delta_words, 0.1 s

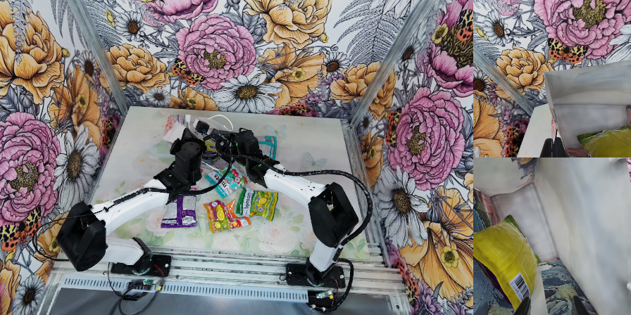R -34 748 581, -56 35 75, 59 -47 66, 32. L -151 677 556, -20 9 97, 83 54 12, 3. Camera 980, 2 83 56, 100 -3 0

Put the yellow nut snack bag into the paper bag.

R right 23 up 14 near 29 tipright 1 open 1 L close 3
